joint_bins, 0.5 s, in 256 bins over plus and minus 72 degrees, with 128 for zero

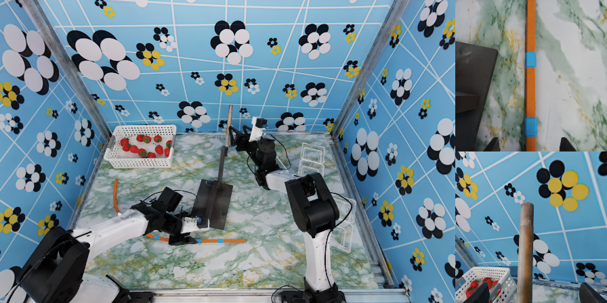R joints 19 122 74 54 -11 28, 564 -79 231, 87 49 9, 48 -76 -44, 72. L joints -32 84 42 -27 29 53, 204 82 64, -1 -57 -82, -100 0 1, 48. Camera -91 -39 909, 62 0 -78, 0 -100 -1

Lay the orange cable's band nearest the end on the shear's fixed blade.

128 128 128 128 128 128 194 116 149 126 154 125 118 109
